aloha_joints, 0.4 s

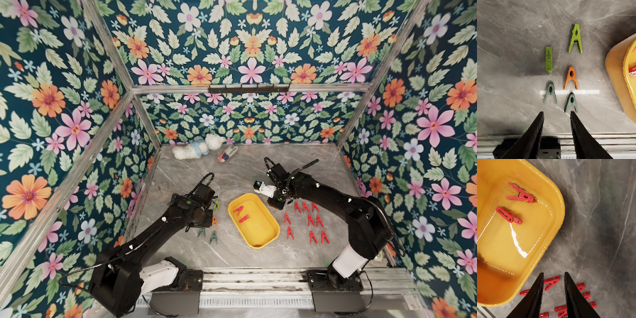R joints 35 97 69 -47 -2 -29, 296 -90 103, 19 19 -96, 89 -44 9, 30. L joints -29 69 46 -56 -5 -26, 203 215 103, 19 -1 -98, -2 -100 0, 37. Camera -109 54 904, 63 1 -77, 0 -100 -1
[-0.498, 1.198, 0.797, -0.974, -0.079, -0.456, 0.40, 0.611, 1.692, 1.212, -0.812, -0.043, -0.513, 0.33]

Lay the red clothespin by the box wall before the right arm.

[-0.498, 1.198, 0.797, -0.974, -0.079, -0.456, 0.41, 0.723, 1.762, 1.294, -0.843, -0.094, -0.804, 0.31]
